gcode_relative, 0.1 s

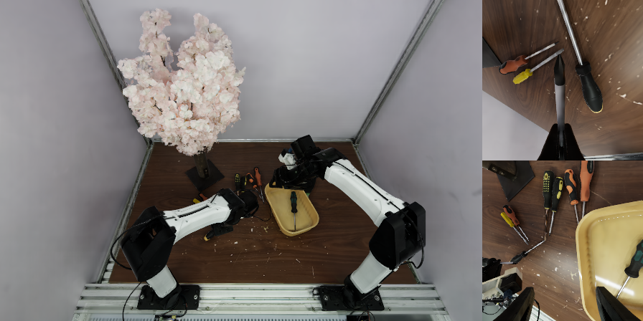R 339 -80 192, 18 46 -87, 18 -89 -43, 62. L 238 168 99, 30 40 -87, -86 -27 -43, 5. Camera -116 65 881, 64 0 -77, 0 -100 0

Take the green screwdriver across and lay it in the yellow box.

T1 G91 G1 X0.1 Y3.0 Z-2.0 A0.2 B0.4 C0.1 S63.1
T2 G91 G1 X0.4 Y-11.3 Z1.2 A0.3 B-1.9 C-3.8 S0.0
